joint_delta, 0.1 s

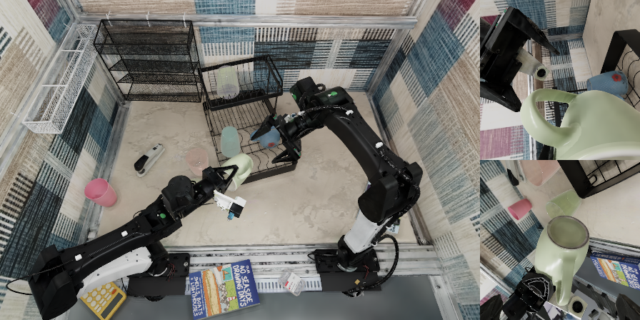R joints 25 98 102 -78 -48 53, 268 -45 272, -16 76 -64, -43 -63 -64, 93. L joints -50 47 24 18 -1 95, 214 51 245, 64 -76 -10, 0 13 -99, 9. Camera -156 28 920, 51 0 -86, -2 -100 -2

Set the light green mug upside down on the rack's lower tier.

R507504479506481519501 L465488487531459532491
